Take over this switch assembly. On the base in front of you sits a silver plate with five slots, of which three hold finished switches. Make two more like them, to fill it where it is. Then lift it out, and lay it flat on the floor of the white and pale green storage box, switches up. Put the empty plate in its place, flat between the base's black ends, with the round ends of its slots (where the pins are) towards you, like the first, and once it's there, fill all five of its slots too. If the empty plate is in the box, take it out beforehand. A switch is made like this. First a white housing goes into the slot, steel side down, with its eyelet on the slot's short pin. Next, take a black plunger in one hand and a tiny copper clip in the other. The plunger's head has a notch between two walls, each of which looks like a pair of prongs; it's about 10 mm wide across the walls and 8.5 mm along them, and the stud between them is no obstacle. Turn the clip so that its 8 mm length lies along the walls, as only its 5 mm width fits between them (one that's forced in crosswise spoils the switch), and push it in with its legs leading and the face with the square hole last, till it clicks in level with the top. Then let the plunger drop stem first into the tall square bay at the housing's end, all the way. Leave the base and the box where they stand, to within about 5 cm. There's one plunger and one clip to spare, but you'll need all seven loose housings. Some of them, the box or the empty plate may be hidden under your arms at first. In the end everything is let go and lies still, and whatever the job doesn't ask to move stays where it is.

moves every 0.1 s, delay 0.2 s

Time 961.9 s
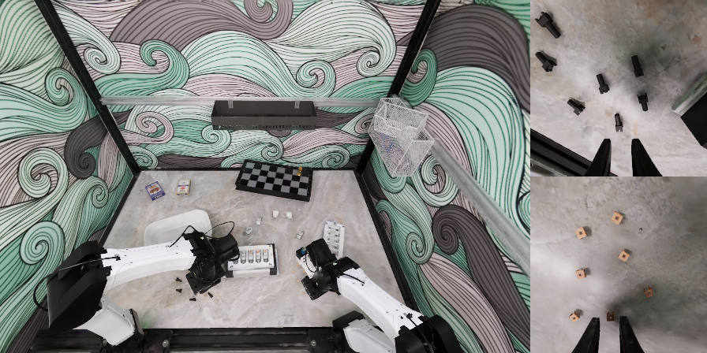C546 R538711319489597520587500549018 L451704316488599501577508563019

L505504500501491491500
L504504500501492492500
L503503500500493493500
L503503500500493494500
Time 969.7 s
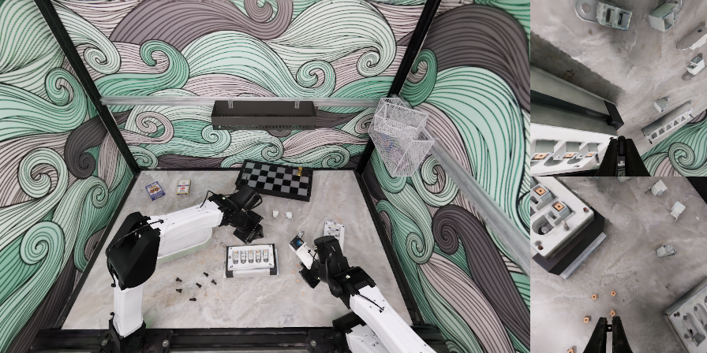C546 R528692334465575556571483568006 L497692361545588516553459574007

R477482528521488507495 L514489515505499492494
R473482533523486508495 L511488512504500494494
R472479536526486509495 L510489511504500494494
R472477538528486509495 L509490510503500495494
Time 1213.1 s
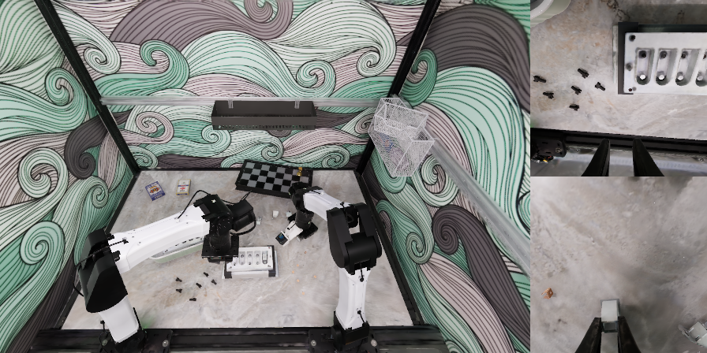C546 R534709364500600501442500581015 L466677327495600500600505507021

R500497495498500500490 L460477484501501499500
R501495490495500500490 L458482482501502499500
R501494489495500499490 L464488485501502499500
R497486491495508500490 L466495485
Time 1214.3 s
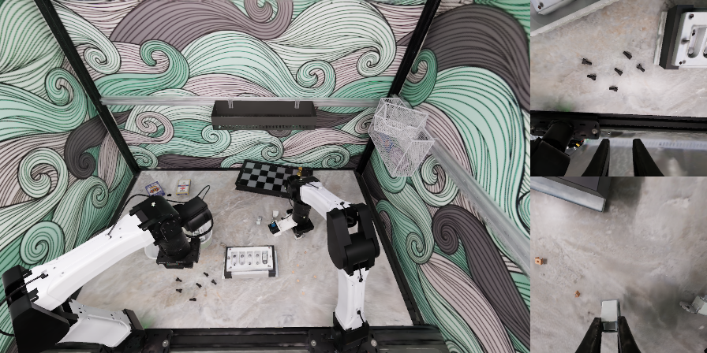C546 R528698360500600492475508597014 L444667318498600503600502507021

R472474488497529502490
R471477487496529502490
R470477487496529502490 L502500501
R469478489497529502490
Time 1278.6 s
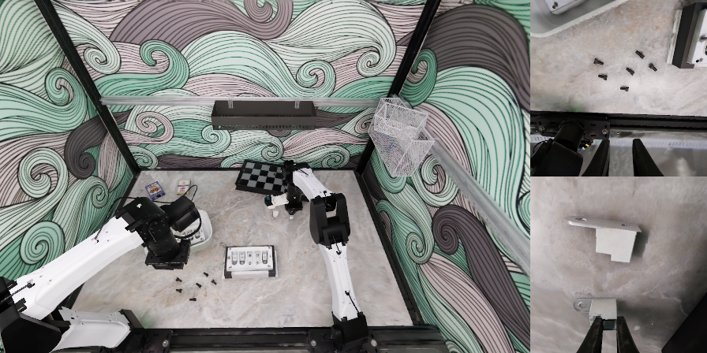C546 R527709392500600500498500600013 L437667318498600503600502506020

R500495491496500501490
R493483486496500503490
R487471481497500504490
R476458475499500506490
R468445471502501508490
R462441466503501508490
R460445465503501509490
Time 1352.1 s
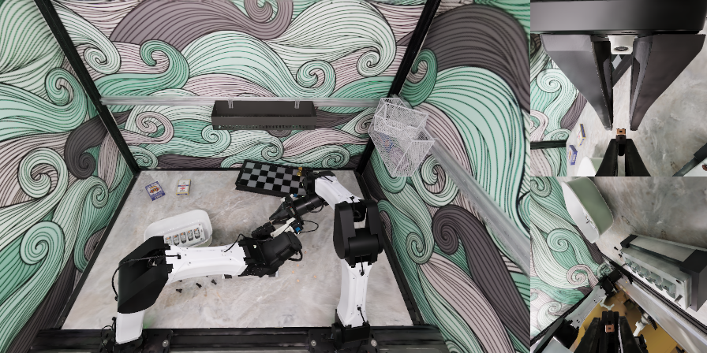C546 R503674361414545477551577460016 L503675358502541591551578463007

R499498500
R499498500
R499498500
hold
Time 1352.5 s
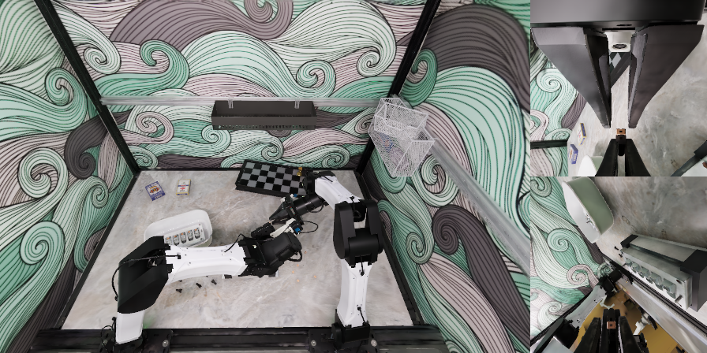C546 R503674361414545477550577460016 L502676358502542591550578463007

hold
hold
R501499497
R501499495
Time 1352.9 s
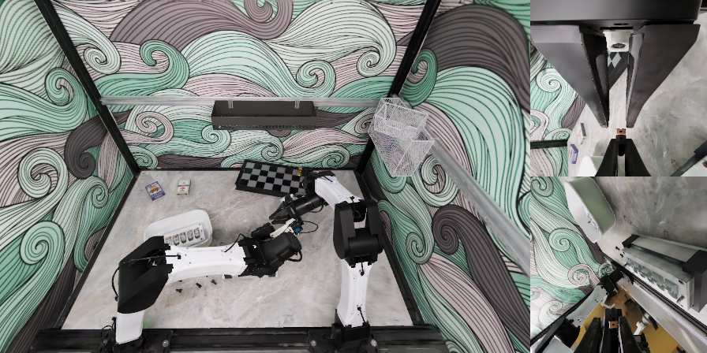C546 R503673361413544477550577460016 L502676358502542591550578463007

R499499494
R497497496
R496495497
R496494498
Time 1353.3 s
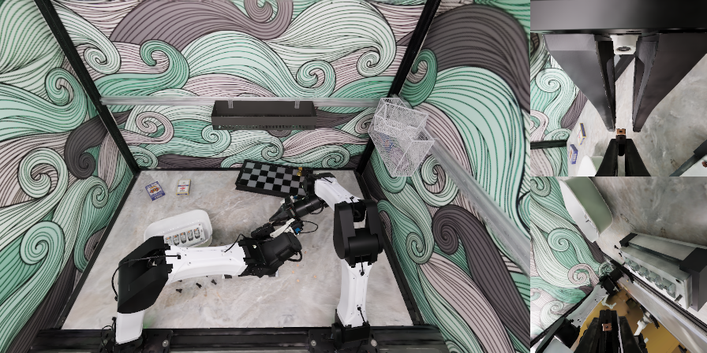C546 R503675360413544476550576458016 L503676358502542591550578463007

R496494498
R497494498
R497494498
R498494497
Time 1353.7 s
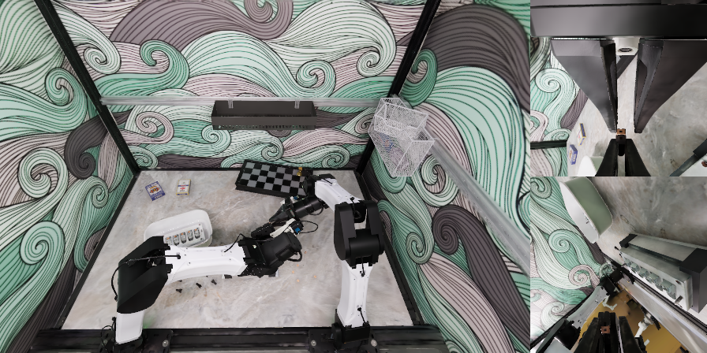C546 R503675360413544477549576458016 L503676358502542591550578463007

R498493497
R498494498
R499496499
hold
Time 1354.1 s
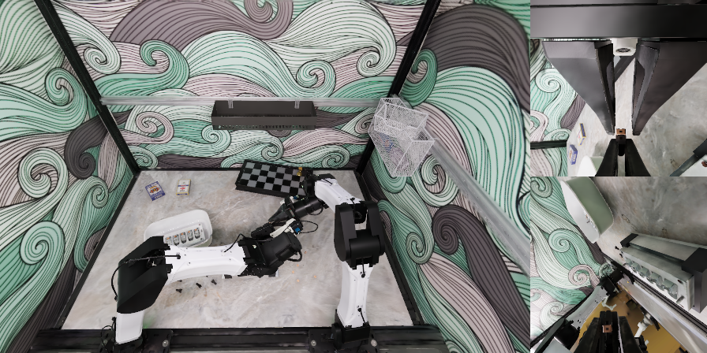C546 R502674360413544478549577459016 L503676358502542591550578463007

hold
hold
R500500500500500500483
R500500500500500500484
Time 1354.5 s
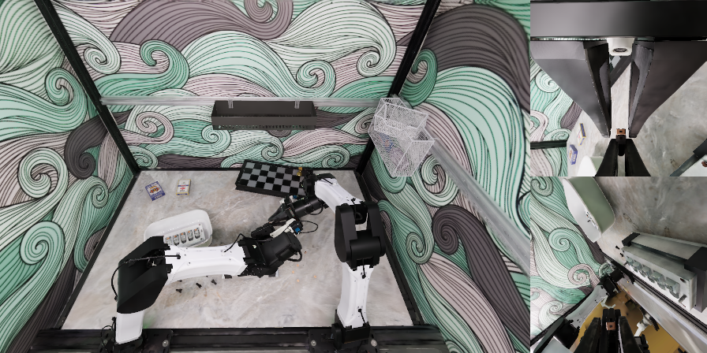C546 R502674360413544478549577460016 L503676358502542591550578463007

R500500500500500500494
R500500500500500500494
R500500500500500500494
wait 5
L500500500
L500500500500500500516
L500500500500500500516
L500500500500500500513
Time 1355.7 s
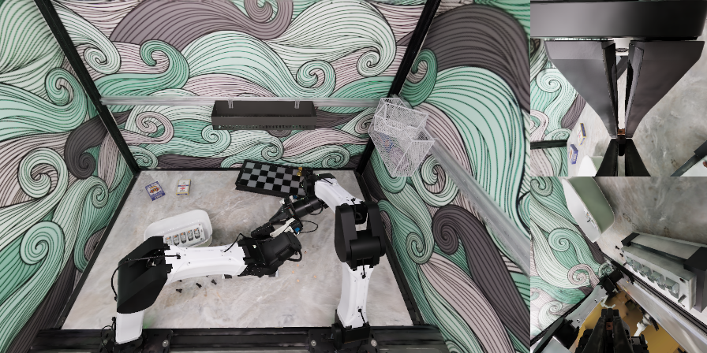C546 R502674360413544478549577460007 L502675358502542591550578463009

hold
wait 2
L493503489497500506500
L487505478494501511500
L474505475490496506500
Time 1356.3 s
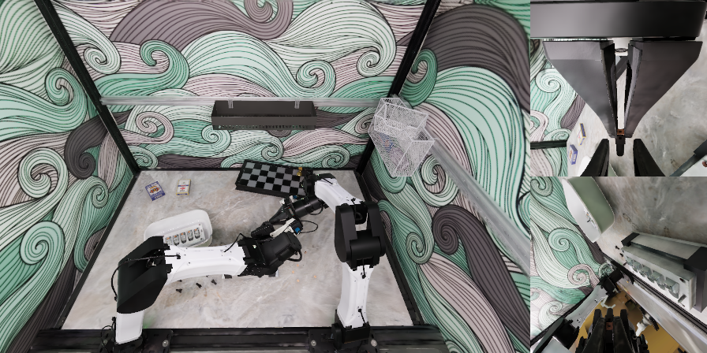C546 R502674360413544478549577460007 L502676358502542591549578462022

L466501474486490498500
L457499478484485492500
L452501479482481490500
L464503484486485493500
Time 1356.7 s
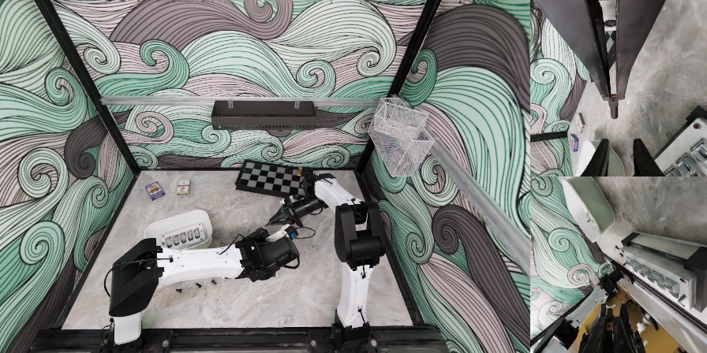C546 R502674360413544478549577460007 L495676350496552585550575456022

R505504507505499497494 L462507484485484493500
R511508513509499494494 L459509484484483492500
R503507508512499487494 L453509481482481490500
R493507501513499480494 L449508480481480490500
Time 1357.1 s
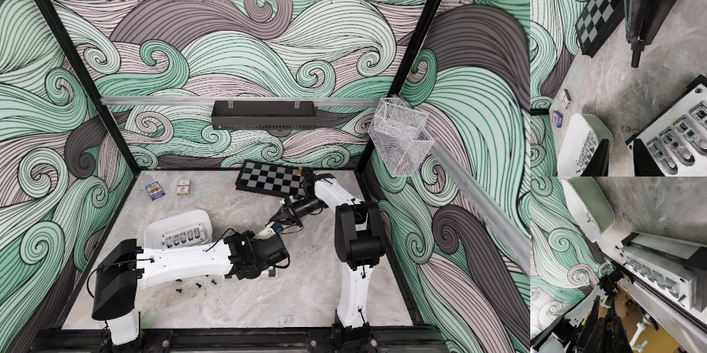C546 R502674360413545478550577461007 L485676345491564576563563455022

R485506494514500475494 L451510478480480490500
R480505490514500473494 L453513477479480490500
R482509494514502472494 L453515476478480490500
R486513499513505471494 L453515476478481491500
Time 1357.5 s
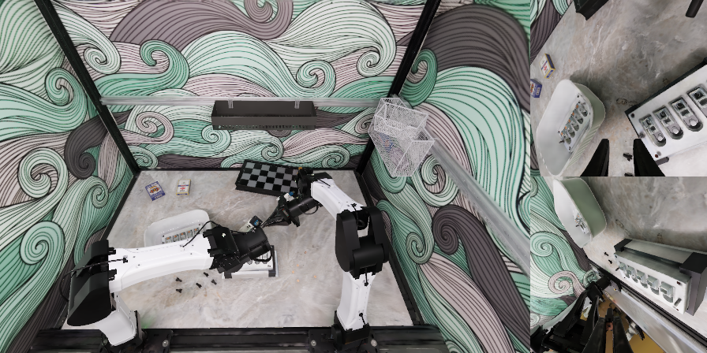C546 R496673356423562481564572474007 L471676341488577562579546459022

R486515500513505472494 L453513477479481492500
R485513498513504474494 L453513478480482492500
R483511498515504476494 L453514479481482493500
R482508500516503477494 L453514479481483494500
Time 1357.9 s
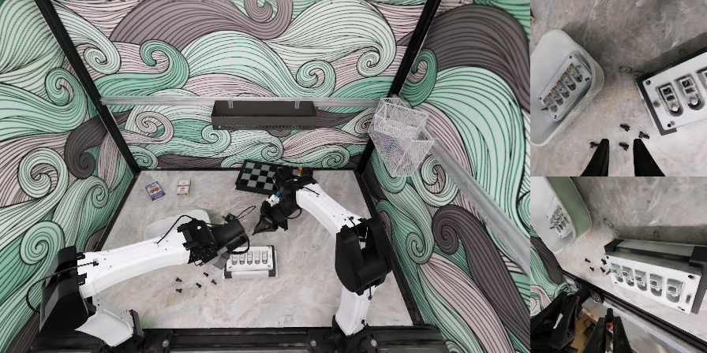C546 R488675349441580487580557483007 L456679336488588545591528469022

R490504507514504483494 L469511482485489496500
R489502510514504484494 L470512482485489496500
R487504509515504484494 L467515482484489496500
R490504510513504486494 L470514484486490498500
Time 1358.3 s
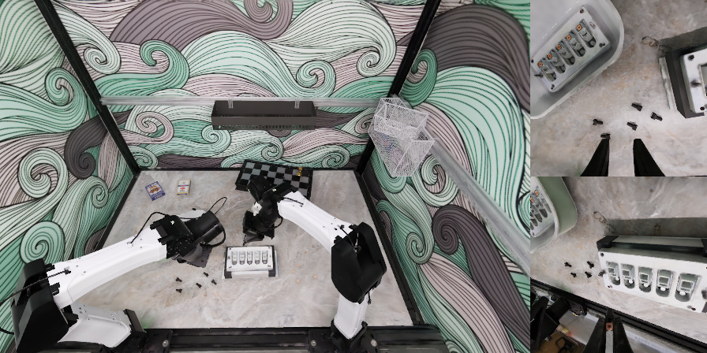C546 R481677344455589494589544491007 L445681332490594532597517480022

R487512506513502483494 L468515482485490497500
R490516509514503481494 L471517480484491495500
R493517512513504482494 L474516481485493496500
R494519510513503482494 L480517484485494496500
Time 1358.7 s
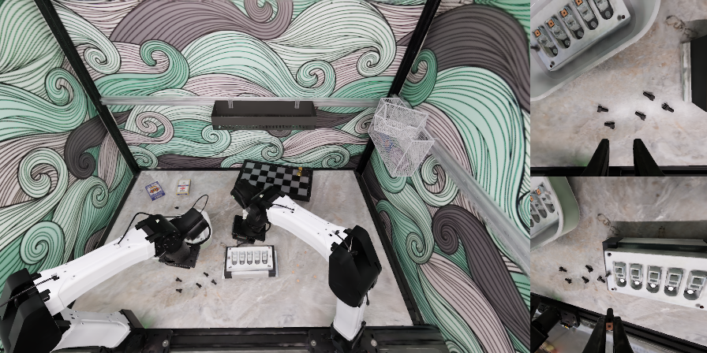C546 R476677341466594503594534497007 L434685329493598519599509493022

R497518513513504482494 L487519485486496496500
R497518514513504483494 L488521486487495496500
R498516514512503485494 L491518488489496497500
R501515514511503486494 L497511492492499498500
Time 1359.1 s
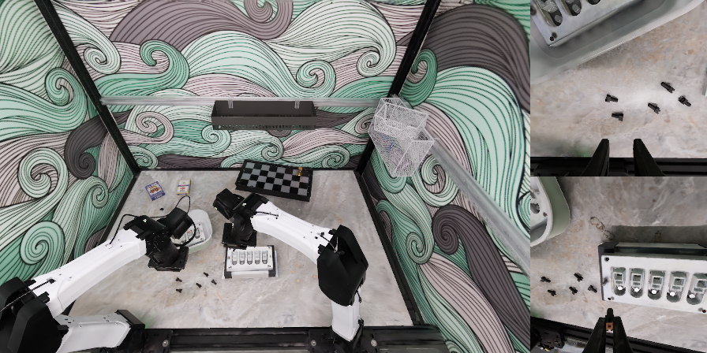C546 R472682339481597512598519502007 L427691325497600507600503502022

R503514516511503488494 L499506494494500499500
R503514515511503488494 L500505495495501500500
R503514514511503489494 L498505495495500501500
R502514514510502489494 L498505495495500501500
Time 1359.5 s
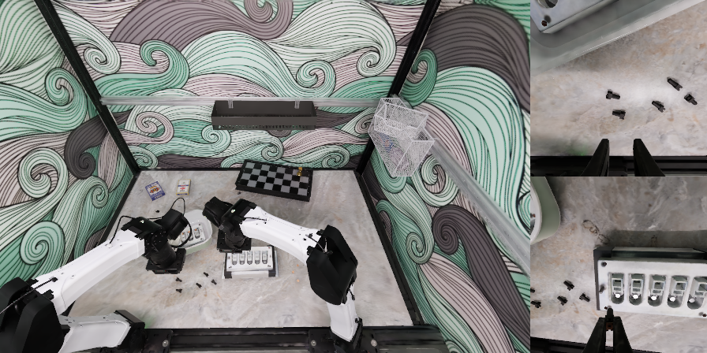C546 R471685339489598518599511503007 L427692325500600506600500503022

R502515514510502489494 L498505494495500501500
R502513514509502490494 L498504495495500501500
R502509514508502493494 L498503495496500501500
R501505515507503495494 L498502496
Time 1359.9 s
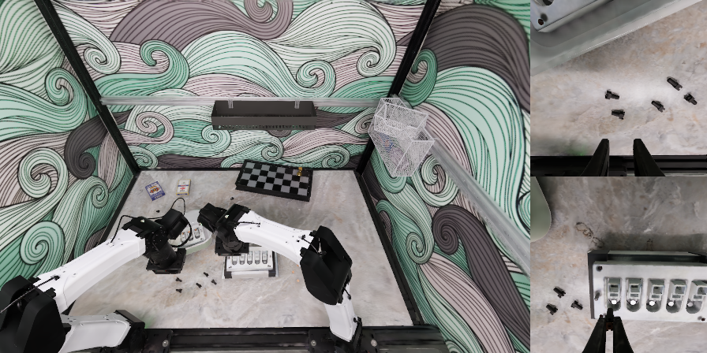C546 R471688339495598521600504504007 L427693324500600503600500503022

R501503515507503496494 L498500497
R501503514507503496494 L499500498
R501504513506502496494
R501504511505502497494
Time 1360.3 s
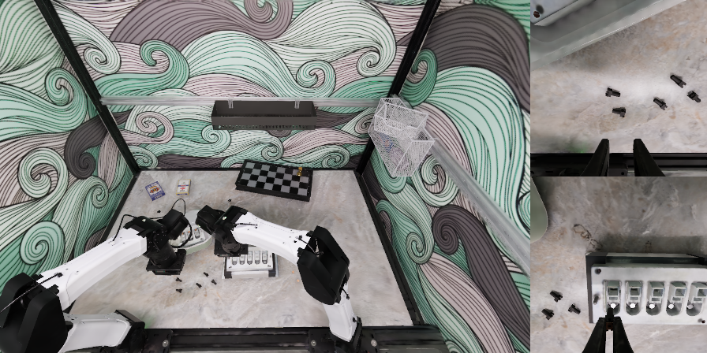C546 R471688340497597523600503504007 L427693324499600501600501503022

R501502508504501498494
R500500505
R500499503
hold
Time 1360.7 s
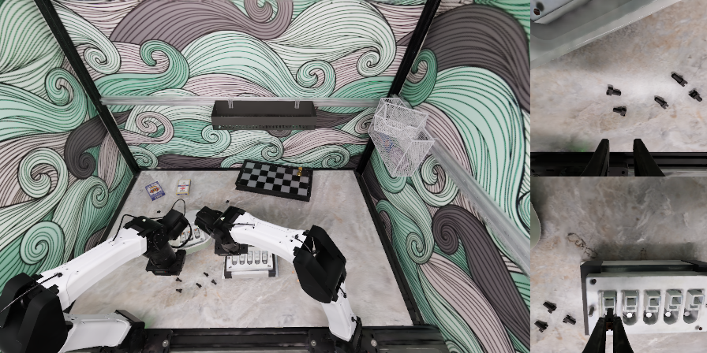C546 R472689342500596527600499502007 L427693323499600501600501503022

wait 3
R499503499
R499505499
R500508499
R500510498
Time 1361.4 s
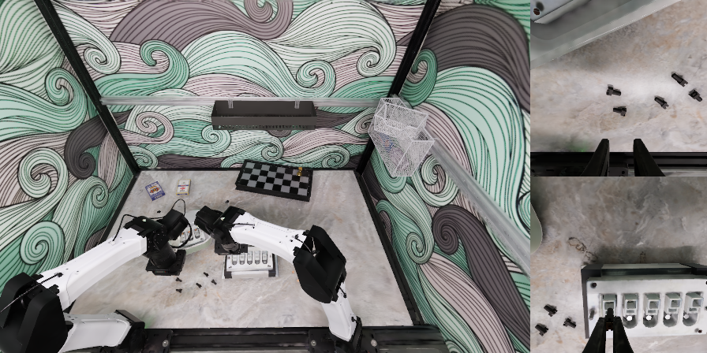C546 R472689343500596528600500502007 L427693323499600501600501503022

R502513497
R503516497
R503514496
R503511496
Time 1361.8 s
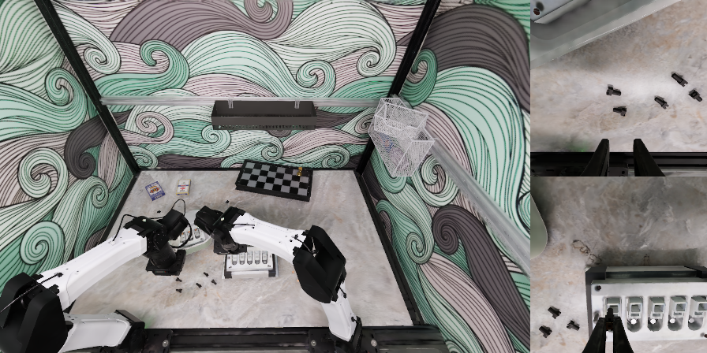C546 R471690344499596529600501502007 L427693323499600501600501503022

R503508496
R504507496
R504507496
R504507496
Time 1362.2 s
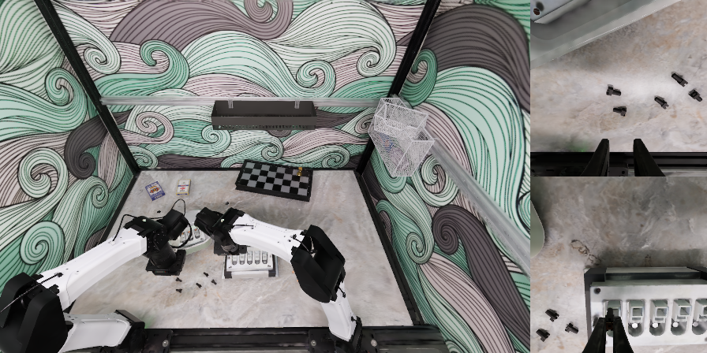C546 R471692344499596529600501502007 L427693323499600501600501503022

R504506496
R502504497
R503504497
R502504497
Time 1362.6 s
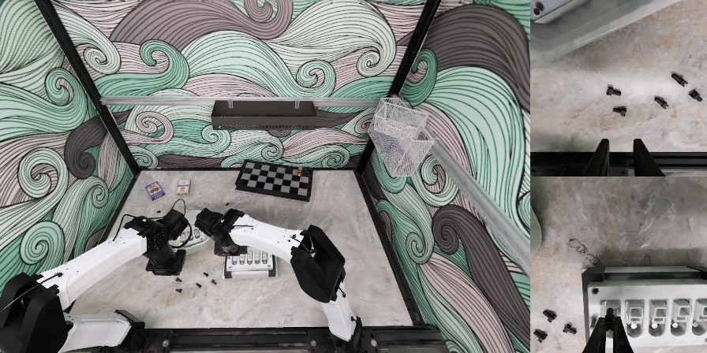C546 R471692344499596529600500502007 L427693323499600501600501503022

R502504497
R502503497
R502503497
R501503498
R501503498
R501503498
R501503498
R501503498
R501503498
R501503498
R501503498
R501503498
R502500497
R503497496
R503497496
R503497496
R503497496
R503497496
R503497496
R503497496
R503497496
R500495500
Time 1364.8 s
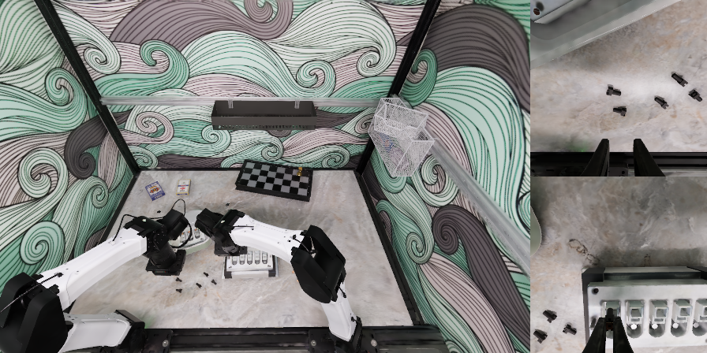C546 R472693342500596528600499502007 L427693323499600501600501503022

R496493503503500502494
R496493503503500502494
R497493503503500502494
R497493503503500502494
R497493503503500502494
R497494504
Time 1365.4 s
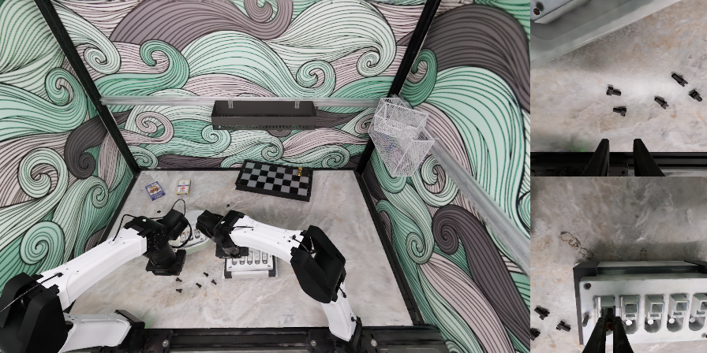C546 R473693342501596527600498502007 L427693323499600501600501503022

R497496505
R498498505
R498498505
R498498504
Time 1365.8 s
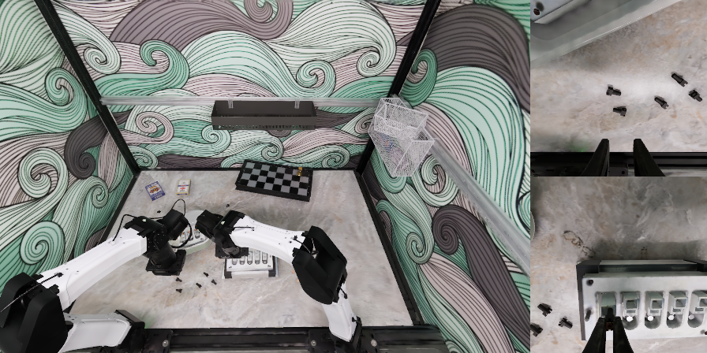C546 R472692341500596527600499503007 L427693323499600501600501503022

R499499503
R499499503
R499499502
hold
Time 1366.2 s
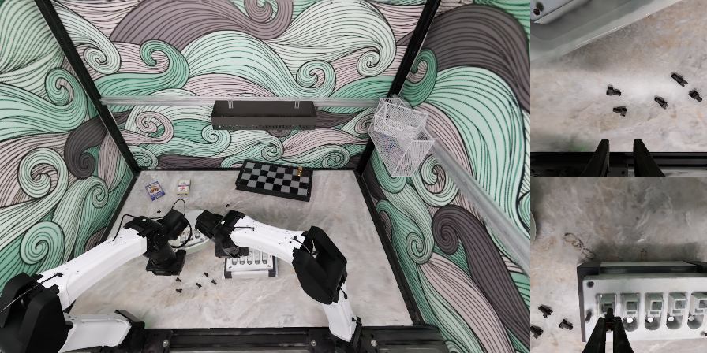C546 R472692342500596528600499502007 L427693323499600501600501503022

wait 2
R500499502
R500499503499500499494
R499498504
R497498504
R500503502
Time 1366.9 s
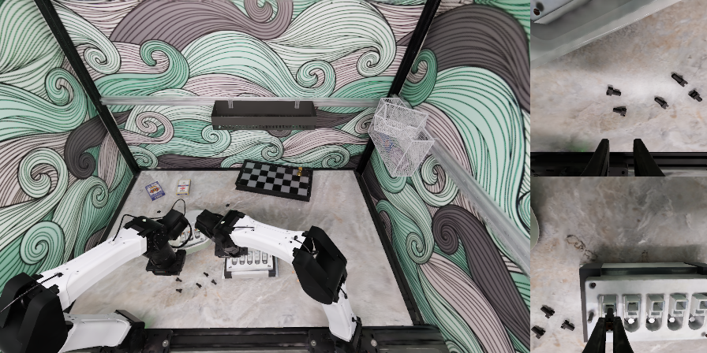C546 R471690343498595530600501502007 L427693323499600501600501503022

R502507500498500497494
R504510499498500497494
R503510499498500497494
R503510499498500497494
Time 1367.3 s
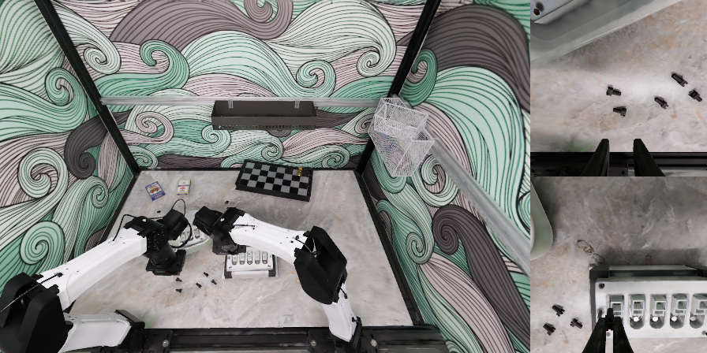C546 R470689343497595530600502502007 L427693323499600501600501503022

R504510499498500497494
R503510499498500497494
R503510499498500497494
R503509499498500497494
R502505500
R502501500
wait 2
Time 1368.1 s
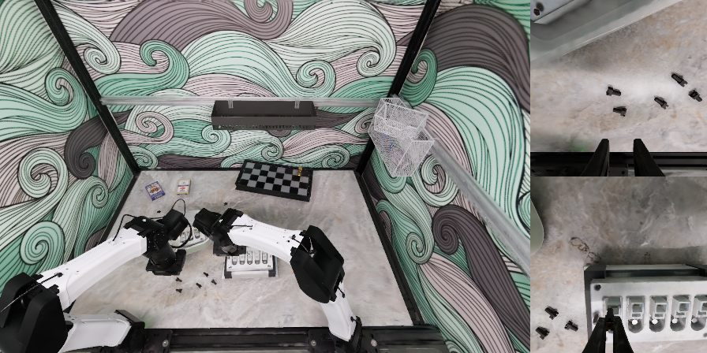C546 R471691343500596529600499502007 L427693323499600501600501503022

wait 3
R501499500
R502499499
R502499499
R502499499
R502499499
R502499499
R501498499
R499497500
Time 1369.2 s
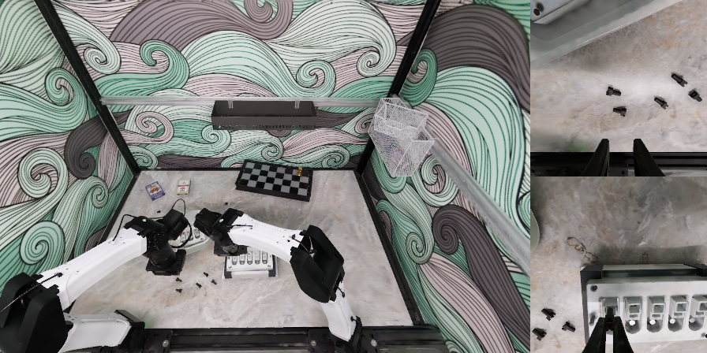C546 R472692343501596528600498502007 L427693323499600501600501503022

R498495500
R499495500
R499496500
R499497500
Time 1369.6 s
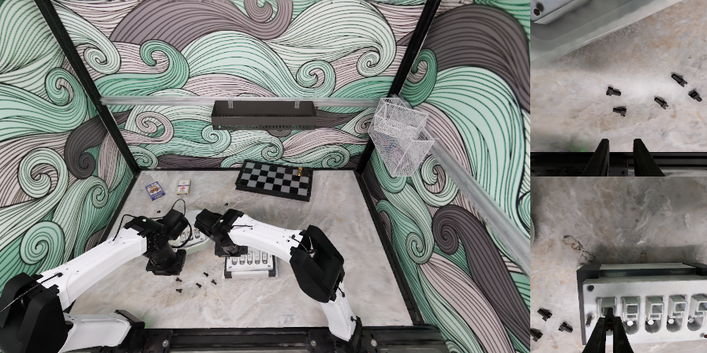C546 R472692343501596528600498502007 L427693323499600501600501503022

hold
hold
hold
R499500499
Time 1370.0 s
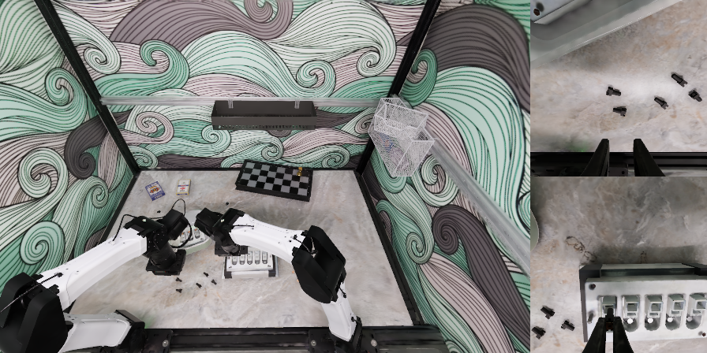C546 R472691343500596528600499502007 L427693323499600501600501503022

R498500498
R498501498
R498502498
R498503499
R499504499
R499505499
R499506499
R499506499
R499506498
R499505498
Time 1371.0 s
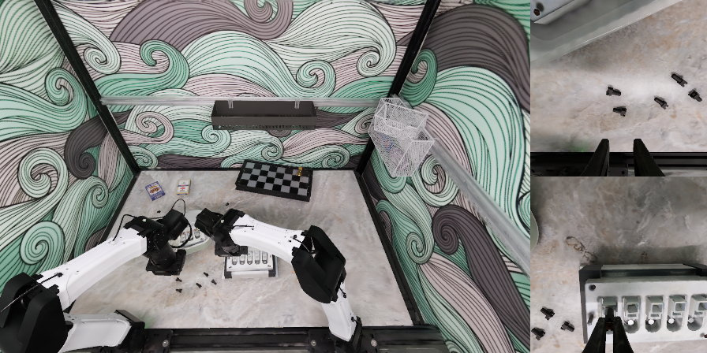C546 R472692343500596529600499502007 L427693323499600501600501503022

R498504499
R498503499
R498503499
R499503499
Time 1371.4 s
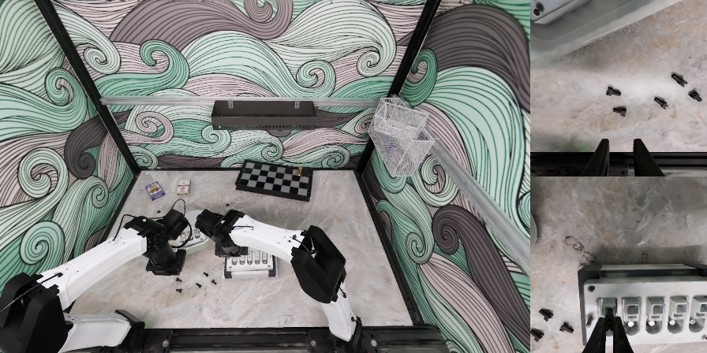C546 R472692343500596529600499502007 L427693323499600501600501503022

R500503500
R500503500
R500503500
R500503499
R500503500
R500503500
R500503500
R500503500
R500502500
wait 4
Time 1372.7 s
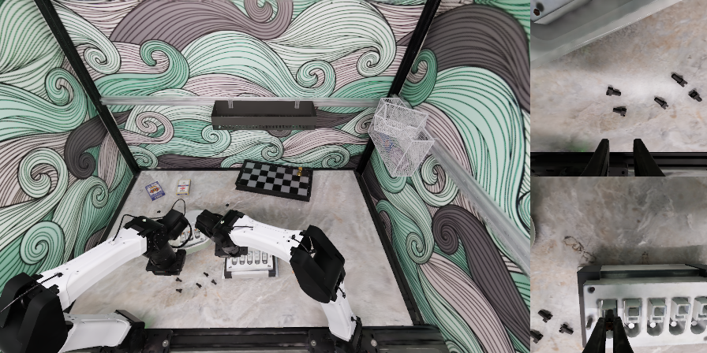C546 R472693343501596528600499502007 L427693323499600501600501503022

R500501500
R499502500
R499502499
R499503499
R500503499
R500504499
R500505499
R500505499
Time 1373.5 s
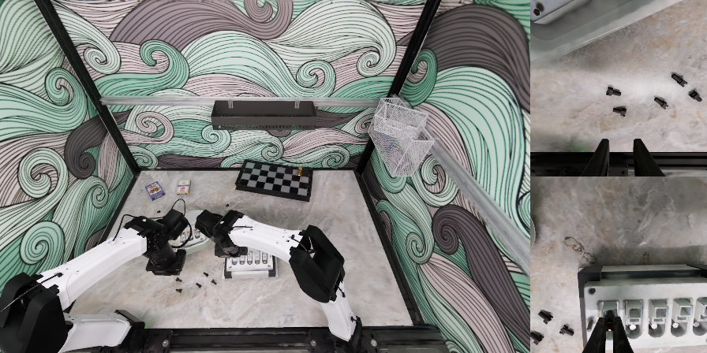C546 R472694343500596528600499501007 L427693323499600501600501503022

R500506499
R501506498
R501506499
R501507498
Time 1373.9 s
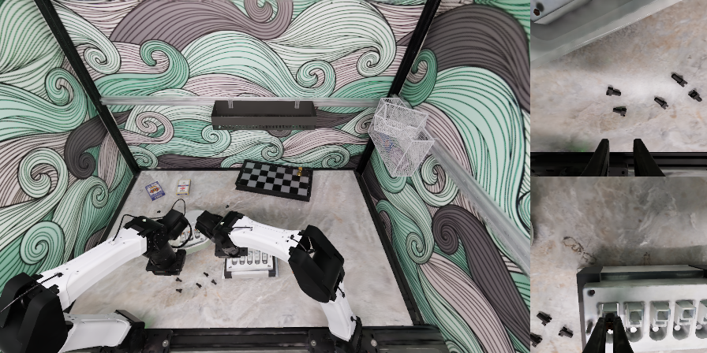C546 R472694343500596528600499501007 L427693323499600501600501503022

R500507498
R501507498
R500506498
R501506499
R500506499
R501506499
R501506498
R500506499
R500506499
R500506499
R501506499
R501506499
R500506498
R502504498
R503502497
R502499497
R501496498
R501496498
R500496498
R499496498
R499496499
R500496499
R499496499
R499496498
R499496499
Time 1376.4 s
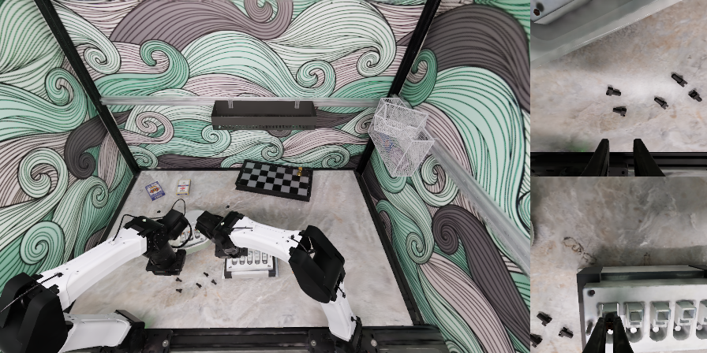C546 R472694343500596529600499501007 L427693323499600501600501503022

R498497499
R498498500
R498499500
hold
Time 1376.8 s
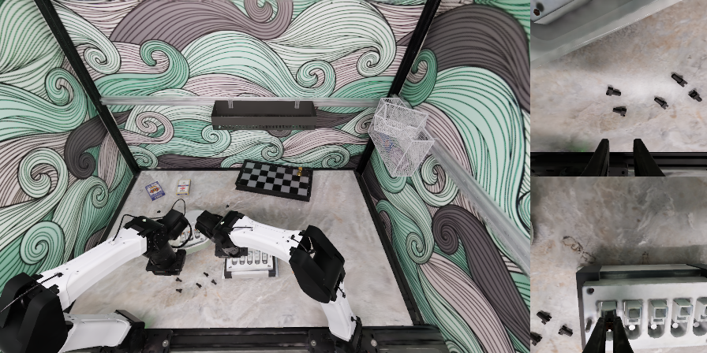C546 R472694343501596528600499501007 L427693323499600501600501503022

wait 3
R500500499
R500501499
R501502499
R501504499
R502505499
R502506498
R503507498
R503507498
R503508498
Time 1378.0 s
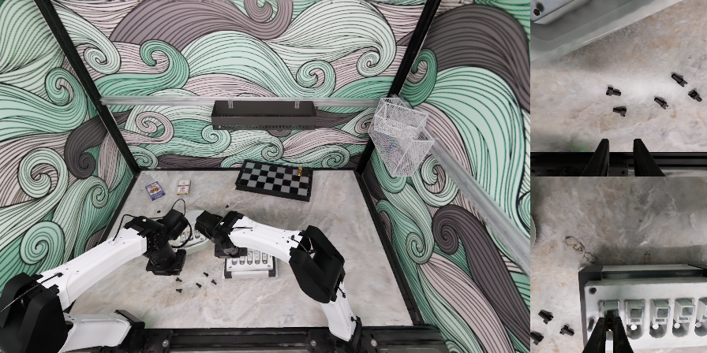C546 R471694343500596529600499502007 L427693323499600501600501503022

R503508498
R503508498
R503507498
R503506498
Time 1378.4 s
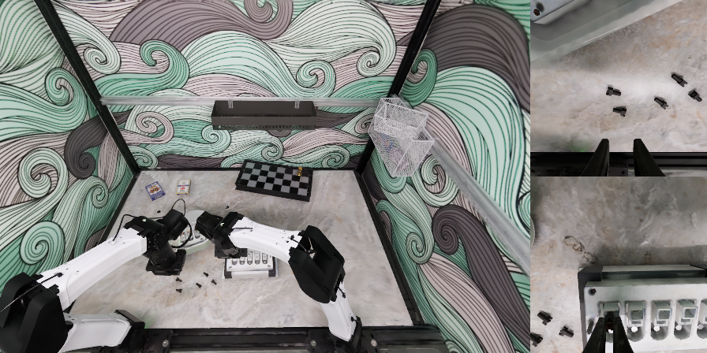C546 R471695343500596529600500502007 L427693323499600501600501503022

R503506498
R503506498
R503504498
R502503498
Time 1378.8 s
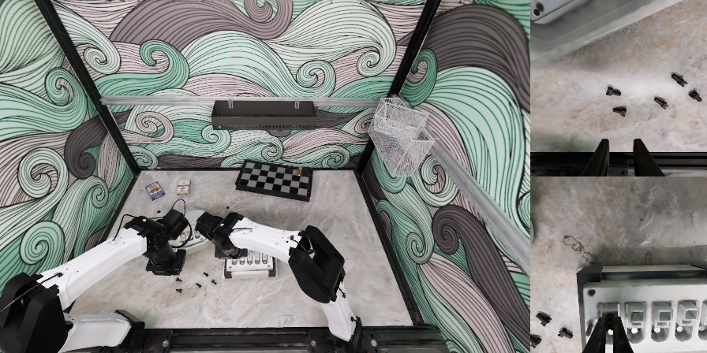C546 R472695343500596529600499502007 L427693323499600501600501503022

R502503498
R502503498
R502503498
R502503498
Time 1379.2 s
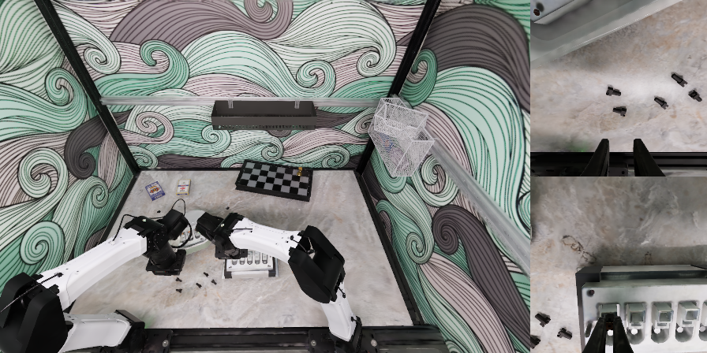C546 R472695343500596529600500502007 L427693323499600501600501503022

R502503499
R502502499
R501502499
R501502499
R501502499
R501502499
R501502499
R501502499
R501502499
R501502499
R501502499
R501499501
R501496502
R501497502
R501497502
R501497501
R501497501
R501497501
R501497501
R500497500
R499497500
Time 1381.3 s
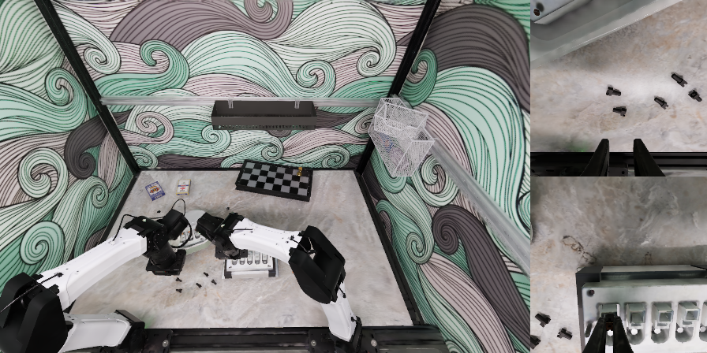C546 R472695342500596529600500502007 L427693323499600501600501503022

R499497500
R499497501
R499498501
R499498501
